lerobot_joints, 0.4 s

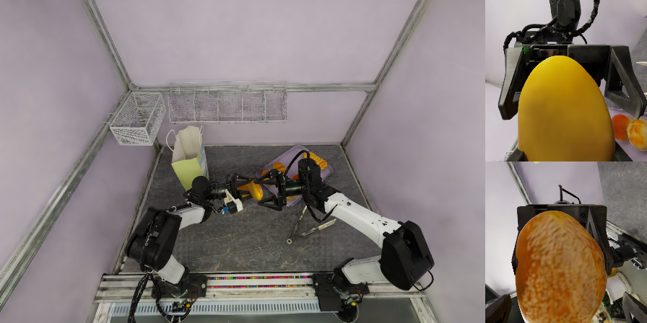R joints 28 81 54 7 -64 92, 251 1 279, -6 99 -14, -34 -16 -93, 97. L joints -22 92 38 69 64 56, 282 28 268, 5 -99 11, -34 -12 -93, 60. Camera -114 68 900, 64 -1 -77, -2 -100 0
{"right_j1.pos": 28.2, "right_j2.pos": 81.3, "right_j3.pos": 54.2, "right_j4.pos": 6.6, "right_j5.pos": -64.1, "right_j6.pos": 91.5, "right_grip.pos": 100, "left_j1.pos": -21.9, "left_j2.pos": 91.6, "left_j3.pos": 38.1, "left_j4.pos": 69.2, "left_j5.pos": 64.5, "left_j6.pos": 56.1, "left_grip.pos": 62}

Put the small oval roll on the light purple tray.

{"right_j1.pos": 32.0, "right_j2.pos": 82.1, "right_j3.pos": 54.1, "right_j4.pos": 11.3, "right_j5.pos": -57.1, "right_j6.pos": 96.5, "right_grip.pos": 94, "left_j1.pos": -21.9, "left_j2.pos": 91.6, "left_j3.pos": 38.1, "left_j4.pos": 69.2, "left_j5.pos": 64.5, "left_j6.pos": 56.1, "left_grip.pos": 58}
